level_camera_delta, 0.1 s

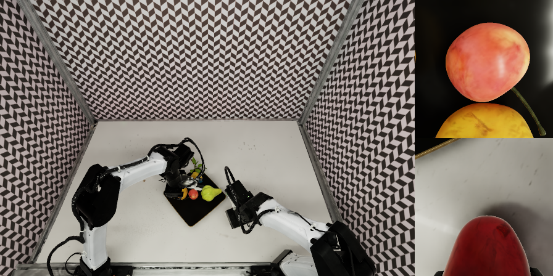R 113 856 307, -11 97 23, 93 2 37, 53. L -119 846 411, 11 99 -1, -7 -1 -100, 55. Camera 886, 0 77 64, 100 0 0

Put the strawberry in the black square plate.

R500500500500500500459 L498501500500500501460
